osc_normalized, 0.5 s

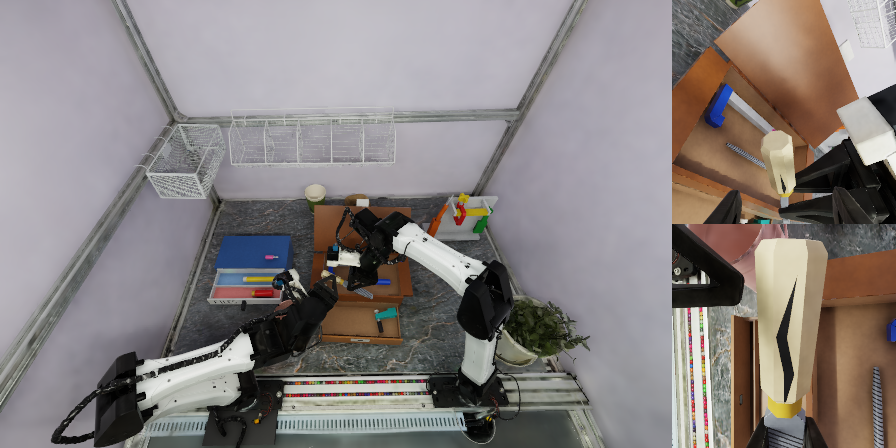R 248 10 166, -24 48 -84, 95 -7 -31, 20. L 226 80 207, 87 -35 -36, 13 -54 83, 54. Camera -115 52 888, 63 0 -77, -1 -100 -1

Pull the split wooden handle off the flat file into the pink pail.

[0.000, 0.000, 0.000, 0.000, 0.000, 0.000, 1.00, 0.005, 0.008, -0.005, 0.006, -0.001, 0.009, -0.17]
